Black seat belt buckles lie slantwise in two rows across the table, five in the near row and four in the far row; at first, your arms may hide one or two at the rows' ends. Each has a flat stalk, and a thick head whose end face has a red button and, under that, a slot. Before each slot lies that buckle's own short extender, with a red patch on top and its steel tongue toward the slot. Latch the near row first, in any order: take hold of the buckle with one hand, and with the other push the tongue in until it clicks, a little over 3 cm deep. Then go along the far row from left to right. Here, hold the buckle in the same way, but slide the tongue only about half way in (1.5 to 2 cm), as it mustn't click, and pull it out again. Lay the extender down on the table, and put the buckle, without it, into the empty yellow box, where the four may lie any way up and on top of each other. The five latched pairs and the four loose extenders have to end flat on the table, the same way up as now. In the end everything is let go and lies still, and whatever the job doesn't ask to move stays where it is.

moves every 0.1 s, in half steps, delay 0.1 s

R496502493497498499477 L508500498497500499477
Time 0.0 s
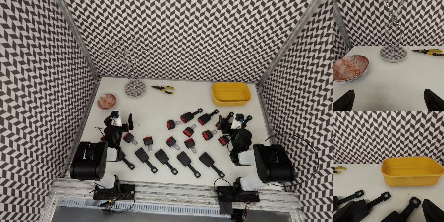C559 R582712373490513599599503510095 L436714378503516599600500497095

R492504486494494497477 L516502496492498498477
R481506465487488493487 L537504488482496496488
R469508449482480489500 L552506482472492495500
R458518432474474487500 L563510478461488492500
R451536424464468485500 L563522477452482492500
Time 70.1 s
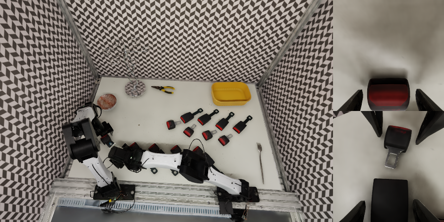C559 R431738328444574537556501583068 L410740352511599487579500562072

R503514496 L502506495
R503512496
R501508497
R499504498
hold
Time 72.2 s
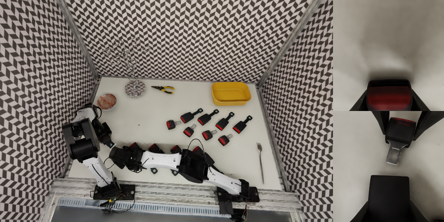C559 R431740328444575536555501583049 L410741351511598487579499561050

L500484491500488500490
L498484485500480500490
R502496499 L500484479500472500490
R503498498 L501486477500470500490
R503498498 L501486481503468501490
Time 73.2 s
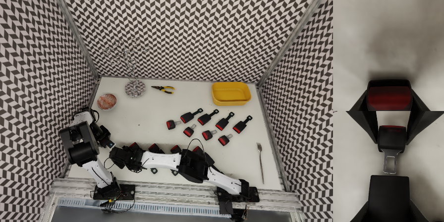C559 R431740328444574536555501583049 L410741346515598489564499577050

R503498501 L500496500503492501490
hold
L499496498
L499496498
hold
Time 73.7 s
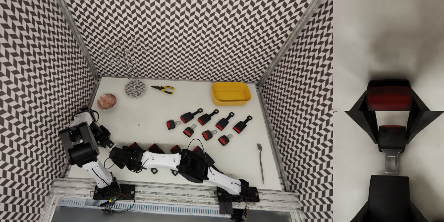C559 R431740328444574536555501583049 L410741346515598490562498578050

hold
hold
hold
hold
hold
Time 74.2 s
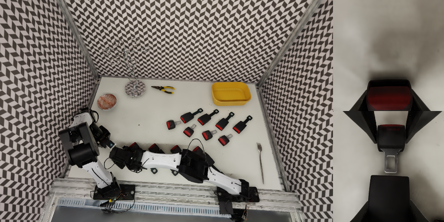C559 R431740328444575536555501583049 L410741346515598490561498579050

hold
hold
hold
hold
hold
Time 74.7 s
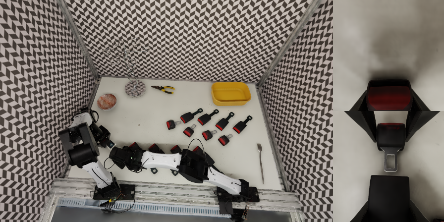C559 R432740327445575536555501583049 L410740346515598490561498579050

hold
R498498501 L502498499
R500500500
L505498497
R500502500 L508498493
L513500490
L516502487
L518502488
L517502490
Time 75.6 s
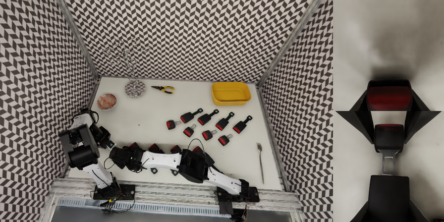C559 R432740327445575536555501583049 L411740344515598490561498579050

L522502490495502496490
L528502484491504491490
L533502477489504488490
L539502471486504487490
L538502470486504487490
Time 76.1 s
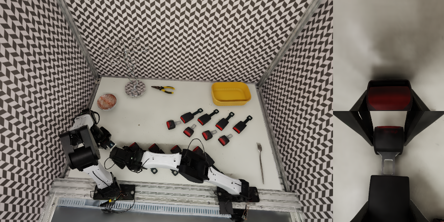C559 R432740327444575536555501583049 L412740344514599491562499579050

R498500501 L541502466486502487490
R498498501 L541500463488500486490
R497498504 L541498463489500488490
R497496504 L534498467491502491490
R497494506501502502490 L534498467489502492490
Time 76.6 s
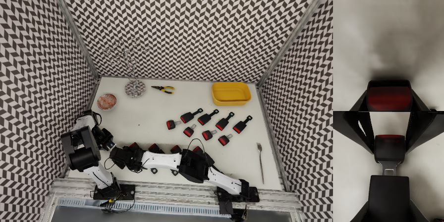C559 R432740327444575536555501584049 L415740342516598490562498579050

R495492507 L537498463487502489490
R495492507 L537500463484502488490
R495492507 L533500465486500487490
R495492507 L532500466486500487490
R495492507 L532500466487502489490
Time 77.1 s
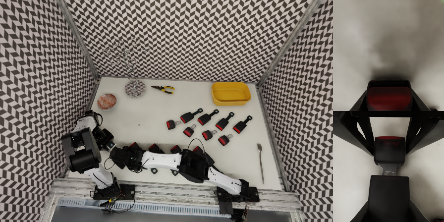C559 R432740327444575536555501584049 L416740341515598490562498579050

R495492507 L531500469487502489490
R495492507 L529500470487502489490
R493494508 L524498473488502491490
R495496507 L512500484493500495490
R495496507 L510500485493500495490
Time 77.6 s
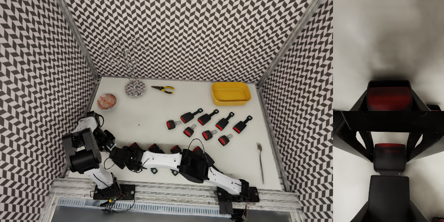C559 R432740327445576535555501584049 L419740339518598488562498578050

R495496507 L510500485493500495490
R495496507 L510500485493500495490
R494496506 L510500485493500495490
R494496506 L510500485493500495490
R494496506 L508500486493500495490
R494496506 L508500486493500495490
R494496506 L508498486493500495490
R494496506 L508498486494500497490
R494496506 L508498486494500497490
R497484504501500502516 L505494493496500497515
R502472499500500500516 L500490500500500500515
R503462498500500500512 L497478504503500501511
R515476482497496490500 L476476534516500512500
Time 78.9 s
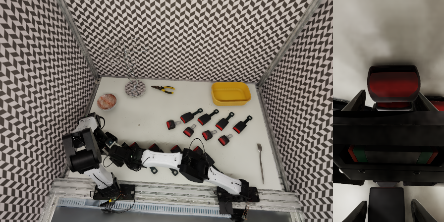C559 R430735331441571539557502582064 L423738333526594478562501578064

R520460470494494485500 L465454547523500517500
R521432468492492486500 L465430547523500517500
R525424468490494487500 L465432545522500515500
R529430466490492487500 L468448536518500515500
R546456472485498485508 L468474534517500514500
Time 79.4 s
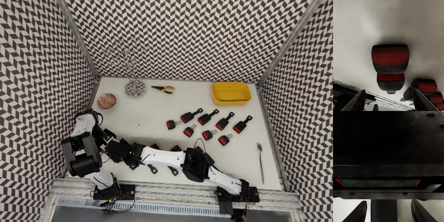C559 R429724332442571541559501581064 L423728335526595480562499579064

R557472482482506487508 L467492535516502516500
R577480498474518490505 L463498541520502519500
R595488514468530492500 L460500547522502520500
R611504518464534488500 L457502554528502521500
R613516510461536487500 L455504559528502521500
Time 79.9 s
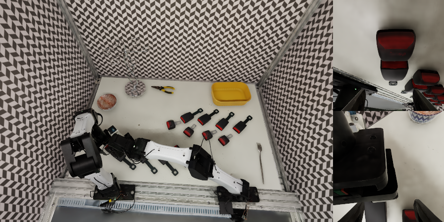C559 R438718339447573543570509571071 L425726331528593476562502579064

R587522488467524486500 L458504560530502520500
R588524481465522487500 L470506560530506517508
R595522486463524486500 L482508554528508514508
R583520477465518487500 L489508545524508510505
R587514484464522488500 L506508544526516506500
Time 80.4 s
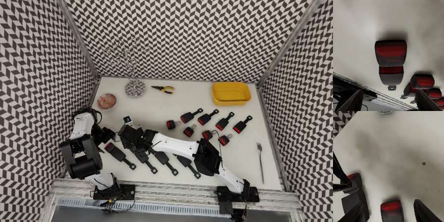C559 R450719347455578544583519552071 L422725335522596482564499577071

R596516488462526489500 L521508546529524502500
R585520476464518485500 L519510542526522502500
R590520477463520486500 L529510543530526500500
R596520479461524487500 L539512549533532498500
R584520469463518486500 L534512545530526497500
